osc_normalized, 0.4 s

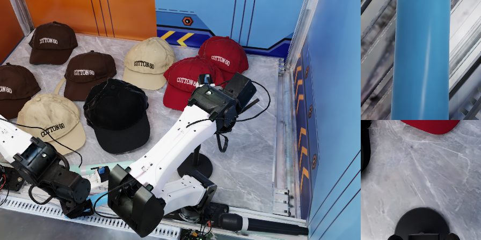R 161 -299 209, 56 28 -78, 36 -93 -7, 40. L -40 -12 26, 18 -25 -95, -78 -62 2, 55. Camera -423 -351 881, 65 12 -75, 19 -98 0

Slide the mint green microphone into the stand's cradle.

[0.003, 0.000, 0.003, 0.000, -0.008, 0.008, 0.60, 0.005, -0.003, 0.135, -0.001, -0.001, -0.005, -0.24]
